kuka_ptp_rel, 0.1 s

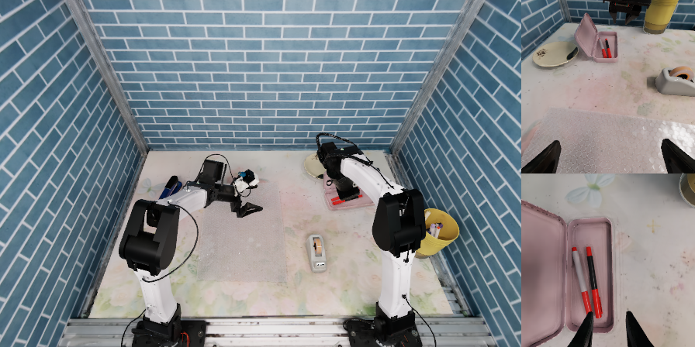R joints 16 121 105 -72 33 99, 420 -279 116, 16 -51 -84, -99 -13 -11, 29. L joints -15 109 69 -9 55 42, 393 59 128, 16 -89 -44, -98 -18 1, 93. Camera -131 50 887, 64 0 -77, 0 -100 0

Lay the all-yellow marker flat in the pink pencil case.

R: PTP_REL {A1 -2.54, A2 -2.48, A3 -1.00, A4 -0.19, A5 -3.08, A6 -0.14}
R: GRIP(29.1)
L: GRIP(93.4)
